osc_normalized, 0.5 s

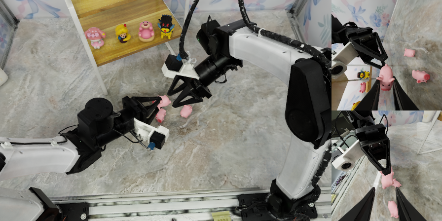R 283 -42 129, -32 76 -56, 95 24 -22, 42. L 267 7 125, 56 -80 -24, -28 9 -96, 28. Camera -41 -4 701, 45 -2 -89, -5 -100 0

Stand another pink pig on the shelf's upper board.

[0.070, -0.059, 0.060, 0.017, -0.030, -0.020, 0.08, -0.007, -0.001, -0.008, 0.007, 0.008, -0.003, 0.47]
